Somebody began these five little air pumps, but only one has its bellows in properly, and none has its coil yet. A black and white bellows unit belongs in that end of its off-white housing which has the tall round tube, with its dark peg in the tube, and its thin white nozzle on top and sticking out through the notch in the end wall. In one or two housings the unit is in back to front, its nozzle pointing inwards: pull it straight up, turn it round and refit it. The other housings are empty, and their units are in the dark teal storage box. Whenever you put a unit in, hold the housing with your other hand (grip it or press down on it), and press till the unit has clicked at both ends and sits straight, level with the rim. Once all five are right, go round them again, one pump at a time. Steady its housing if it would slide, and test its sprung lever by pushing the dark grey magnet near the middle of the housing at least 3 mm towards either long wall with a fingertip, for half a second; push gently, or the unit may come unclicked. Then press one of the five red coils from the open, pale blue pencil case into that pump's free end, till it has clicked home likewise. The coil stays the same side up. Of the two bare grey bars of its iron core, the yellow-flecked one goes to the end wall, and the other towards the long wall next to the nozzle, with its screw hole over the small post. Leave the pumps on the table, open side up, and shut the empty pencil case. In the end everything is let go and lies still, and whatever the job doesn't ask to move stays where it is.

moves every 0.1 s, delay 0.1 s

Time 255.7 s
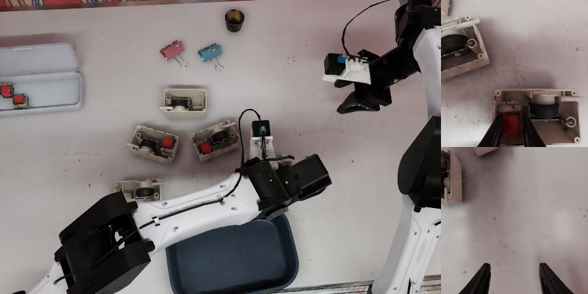C568 R571694357450587500502501600053 L528706321499585552600497506020

L503497502
L504498503501500500514
L504498503501500500508
L504500504
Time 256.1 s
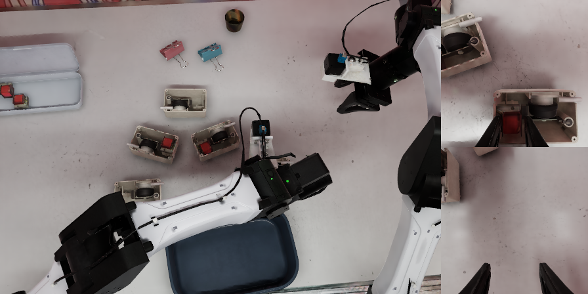C568 R571694357450587500502501600053 L527705321499586551600498505027

L503501503
L503501503
L502502503
L501503502
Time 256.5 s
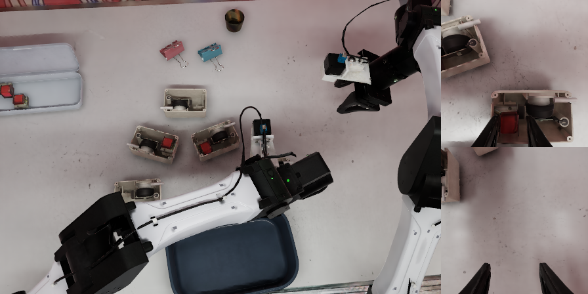C568 R571694357450587500502501600053 L528705321499586551600497505029

L499501501
L499499501
L499494500
L499490500500500503500
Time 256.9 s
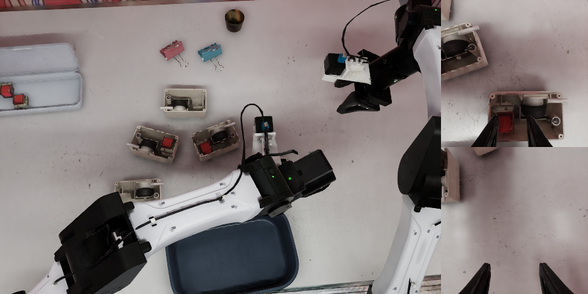C568 R571694357450587500502501600053 L529702322501585552600495505029

L497488499499500504500
L496488498499500504500
R493501503501501500500 L491490499499500505500
R486501505502502500500 L486492501499500505500
